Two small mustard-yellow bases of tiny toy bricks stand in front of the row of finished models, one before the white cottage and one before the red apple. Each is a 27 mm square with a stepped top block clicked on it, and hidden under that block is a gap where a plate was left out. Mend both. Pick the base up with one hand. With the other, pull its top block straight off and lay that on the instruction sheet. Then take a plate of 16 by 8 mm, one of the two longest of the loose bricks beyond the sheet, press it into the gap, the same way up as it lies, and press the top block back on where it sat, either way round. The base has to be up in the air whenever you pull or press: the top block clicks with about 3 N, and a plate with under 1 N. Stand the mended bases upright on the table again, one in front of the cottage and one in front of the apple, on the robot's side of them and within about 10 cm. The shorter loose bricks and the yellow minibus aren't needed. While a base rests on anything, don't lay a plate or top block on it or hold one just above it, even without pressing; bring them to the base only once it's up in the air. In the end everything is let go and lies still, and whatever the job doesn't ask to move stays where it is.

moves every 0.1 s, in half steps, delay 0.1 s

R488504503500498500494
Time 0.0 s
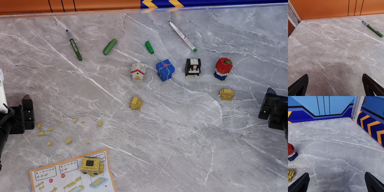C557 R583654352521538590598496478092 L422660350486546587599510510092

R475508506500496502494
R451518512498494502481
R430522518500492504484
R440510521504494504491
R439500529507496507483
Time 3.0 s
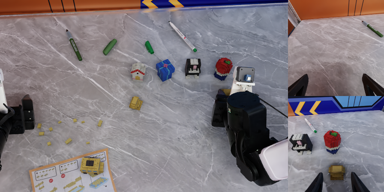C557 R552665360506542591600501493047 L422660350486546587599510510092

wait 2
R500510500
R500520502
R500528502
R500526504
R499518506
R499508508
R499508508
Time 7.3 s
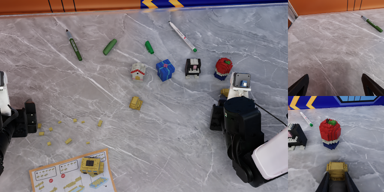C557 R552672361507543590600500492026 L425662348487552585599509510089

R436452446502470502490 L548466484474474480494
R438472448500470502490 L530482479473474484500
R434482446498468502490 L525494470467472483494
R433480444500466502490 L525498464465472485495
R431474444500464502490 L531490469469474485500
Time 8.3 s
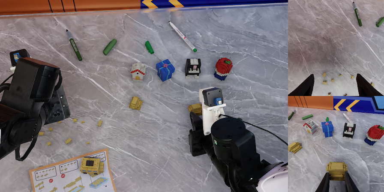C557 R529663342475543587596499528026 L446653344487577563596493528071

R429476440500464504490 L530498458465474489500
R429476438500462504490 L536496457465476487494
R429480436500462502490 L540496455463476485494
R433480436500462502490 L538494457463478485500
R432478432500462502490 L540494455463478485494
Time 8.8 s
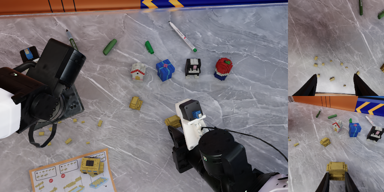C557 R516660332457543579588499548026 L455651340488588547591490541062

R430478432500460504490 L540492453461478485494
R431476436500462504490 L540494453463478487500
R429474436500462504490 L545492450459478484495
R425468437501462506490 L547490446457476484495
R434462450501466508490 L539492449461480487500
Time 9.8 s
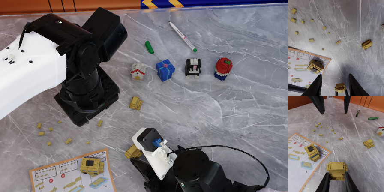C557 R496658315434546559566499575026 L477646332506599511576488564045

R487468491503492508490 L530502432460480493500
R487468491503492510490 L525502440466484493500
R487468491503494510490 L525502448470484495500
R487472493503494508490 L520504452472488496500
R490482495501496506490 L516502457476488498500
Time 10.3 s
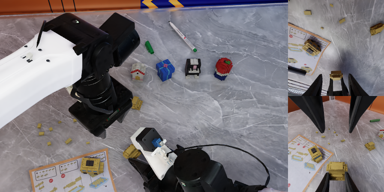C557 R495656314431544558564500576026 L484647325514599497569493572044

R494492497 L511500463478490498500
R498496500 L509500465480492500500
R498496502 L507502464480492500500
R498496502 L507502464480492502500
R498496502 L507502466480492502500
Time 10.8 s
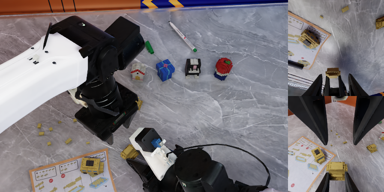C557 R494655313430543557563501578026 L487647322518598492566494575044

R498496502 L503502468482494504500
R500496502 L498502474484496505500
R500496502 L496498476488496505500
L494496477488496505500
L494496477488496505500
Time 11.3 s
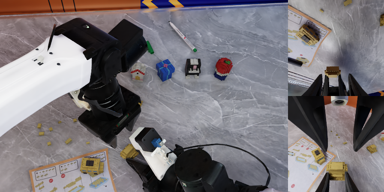C557 R494655313430542557563501578026 L489648321519598489565496576044

L494496477488498505500
L494498481490498505500
L493500483492498503500
L495500490494498503500
L497500494
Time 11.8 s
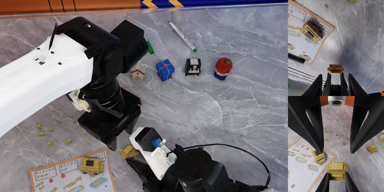C557 R494654313429542557563501578026 L489648319518597486564499577044

hold
hold
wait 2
L506504501502502498500
L510510499
L516518497504504498500
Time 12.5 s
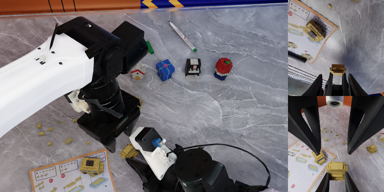C557 R494654313429542557563501578026 L488648318517597484564501577044

L516524495504506498500
L513528493
L506526495
L504526498
L502528498
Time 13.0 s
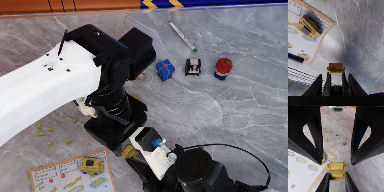C557 R494654313429542557563501578026 L491649317518597485566499575044

L500530496
L498530496
L498526498
L498522498
L496518498
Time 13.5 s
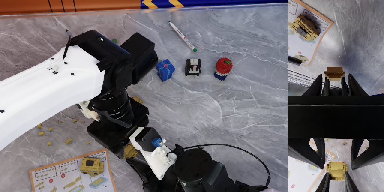C557 R494654313429542557563501578026 L492652317518597486566499575044

L496516498
L494516497
L494516495
L494512497
L496506500
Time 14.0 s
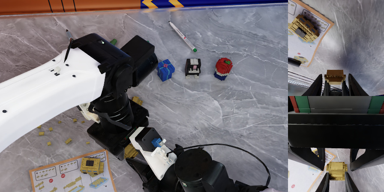C557 R494654313429542557563501578026 L492654316518597485566499575044

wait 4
L498500502
L496500504
L496500504
hold
hold
hold
L500500502500502498476
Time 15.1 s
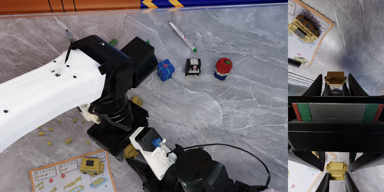C557 R494654313429542557563501578026 L492654316518597485566499575044

L500500502500502498476
L500500502500502498487
L500500502500502500487
L498500502500502500487
L498498502
L500494502
L500488504
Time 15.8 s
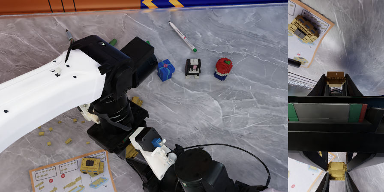C557 R494654313429542557563501578026 L492654316518597485567499575034

L500480504
L498472504
L497464506
R502504498 L498464504
R502510498 L500466504
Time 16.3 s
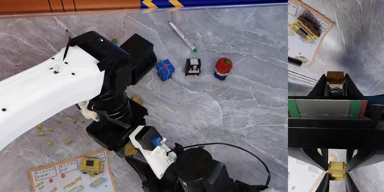C557 R494653314429540558563501577026 L492652317518597485567500575034

R504516496 L500472504
R504518496497500494490 L502476502
R504518496497500494490 L502478502
R504518496497500494490 L502482502
R502512498 L502482504
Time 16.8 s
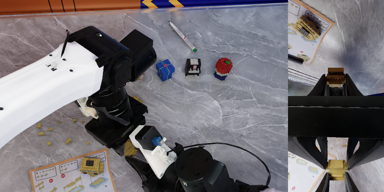C557 R494653314429541558563501577026 L492651317518597484567500574034

R500506498 L502482504
R500504498 L502484504
L500490502
L500494500
L500494502
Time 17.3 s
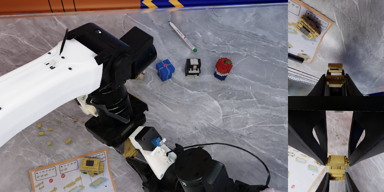C557 R494654313430542557563501577026 L492649317518597484567500574034

L502494502
L502496502
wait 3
L492496501
L484494503
L457496492
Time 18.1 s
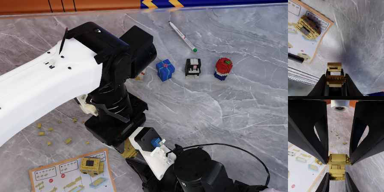C557 R494654313430543557563501578026 L491649318518597485567499574034

L433498480
L419510465500500500490
L419518461
L429526462
L433536466500504500490
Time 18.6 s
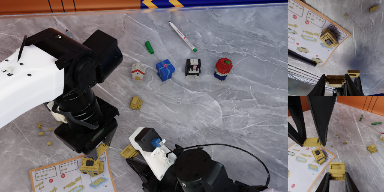C557 R494654313430543557563500578026 L477649313518597484564500577034

L434544470
L436548472
L436554472502504500490
L440558475
L444558477
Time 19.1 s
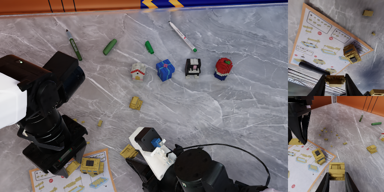C557 R494654313430542557563501578026 L463657307518597484563501578034

L463542487502506498490
L473540492502506498490
L478540494502506498490
L477544486
L479538486
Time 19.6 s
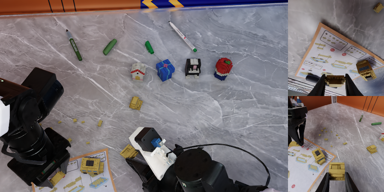C557 R494654313430542557563501578026 L456664304519597484563501578034

L485532489
L489528491
L493528491
L493528491
L493530491
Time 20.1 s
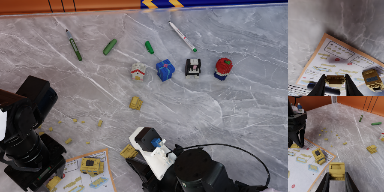C557 R494654313430542557563501578026 L454668304519597485563499578034

L493528489
L495526488
L495524488
L495522486496502502490
L495522486494502503490
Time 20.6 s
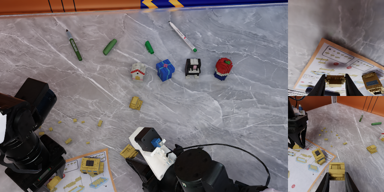C557 R494654313430542557563501578026 L453670305520597487563497577034

L493520483494502503490
L495520484494502503490
L495520484494502501490
L495516486494502501490
L499510490
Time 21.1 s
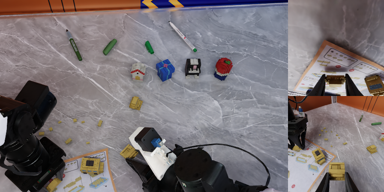C557 R494654313430542557563501578026 L453672303519597486563499577034

L500504496
hold
hold
L500500498498502500505
hold
L500500500500500500514
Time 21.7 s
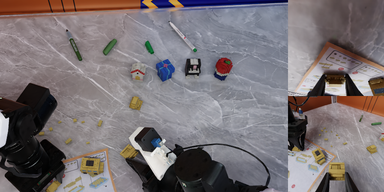C557 R494654313430542557563501578026 L453673303518597485564500577034

L500498500500500500509
L500490500500500500509
L500482500
L500458500
L502434504
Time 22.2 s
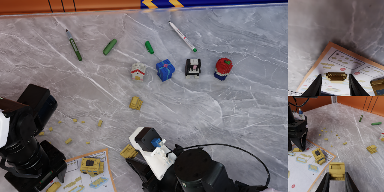C557 R494654313430542557563501578026 L452673302518597483564502577046

L512418525504494498500
L521414538504490498500
L529438555500482500492
L535460563496474504492
L537482559492472503500
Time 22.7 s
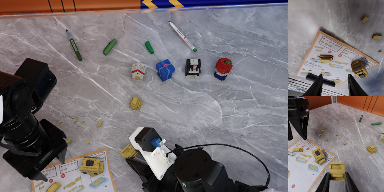C557 R494654313430542557563501578026 L455660310519597487561499579041

L541490562494470503493
L542488568496468502493
L548488576496466502500
L549494579496466500495
L550500577496466500495
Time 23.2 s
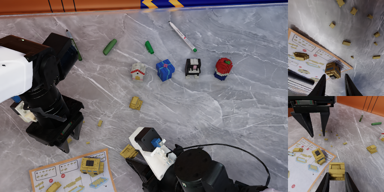C557 R494654313430542557563501578026 L463660324519597487548503588031

L546502568496468500500
L541508560496474500500
L536512547496478500500
L531514537496484500500
L526512528498486498500
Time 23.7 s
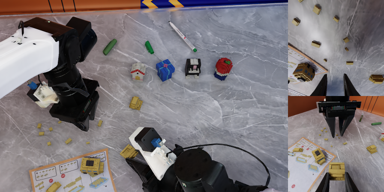C557 R494654313430542557563501578026 L469664337519597488535505593028

L524506524498488498500
L520500520500490496500
L520500522502492496500
L521502518500494496500
L520504520502494496500
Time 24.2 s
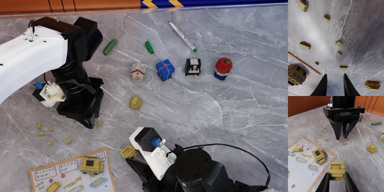C557 R494654313430542557563501578026 L471667340519597487531507595028

L522506522502494496500
L520504520502494496500
L519500518502494496500
L517496516502496496500
L517492512502496496500
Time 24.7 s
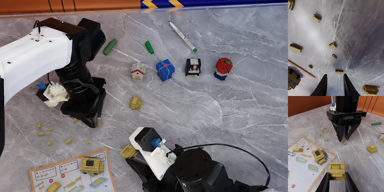C557 R494654313430542557563501578026 L472670341519597487530507595028

L515490511502496496500
L515492509
L515492509
L511494507
L508496503
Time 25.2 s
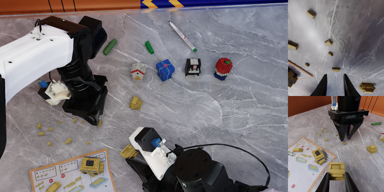C557 R494654313430542557563501578026 L473669343520597488529506596028

hold
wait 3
L500508498
L502514496
L502514496
L501520494
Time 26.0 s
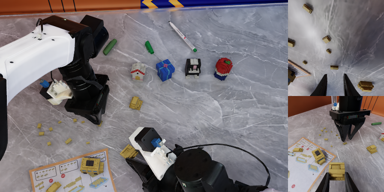C557 R494654313430542557563501578026 L474669343521597488528506596028

L499524494
L499528492
L499528490
L499526490
L497524492
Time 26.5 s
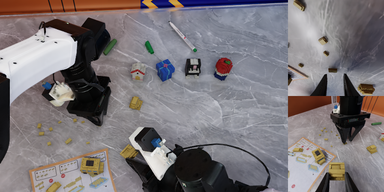C557 R494654313430542557563501578026 L475671343521597489528505596028

L495520492
L495518492
L495516492
L495514492
L495514490
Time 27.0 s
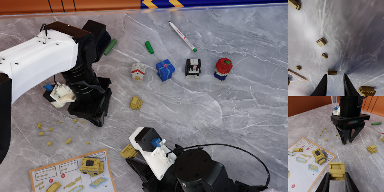C557 R494654313430542557563501578026 L475672343521597489528505596028

L495514490
L495510492
L498504498
hold
hold
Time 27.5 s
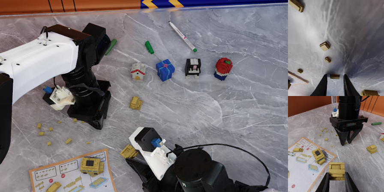C557 R494654313430542557563501578026 L475673342520597488528506596028

L498502500500500500481
L498502500500500500481
L498502498500500500491
L498502498500500500495
L498502498500500500495
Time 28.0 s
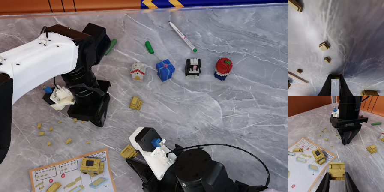C557 R494654313430542557563501578026 L475673343521597488528506596014

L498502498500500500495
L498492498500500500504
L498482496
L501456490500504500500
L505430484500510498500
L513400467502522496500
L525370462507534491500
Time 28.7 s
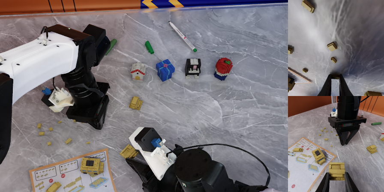C557 R494654313430542557563501578026 L474673340519597484529510595014

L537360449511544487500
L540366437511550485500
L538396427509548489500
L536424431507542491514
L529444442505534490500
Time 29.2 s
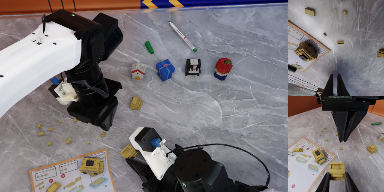C557 R494654313430542557563501578026 L482655330520596482552505585011

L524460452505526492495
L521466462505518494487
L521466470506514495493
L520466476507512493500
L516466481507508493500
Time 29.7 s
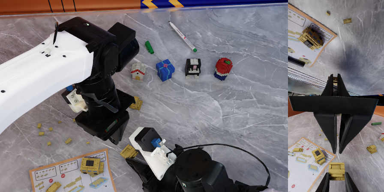C557 R494654313430542557563501578026 L487653321519596479563505578008

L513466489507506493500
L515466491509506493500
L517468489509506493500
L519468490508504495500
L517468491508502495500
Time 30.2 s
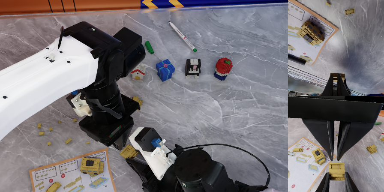C557 R494654313430542557563501578026 L489653318519596478565505575008

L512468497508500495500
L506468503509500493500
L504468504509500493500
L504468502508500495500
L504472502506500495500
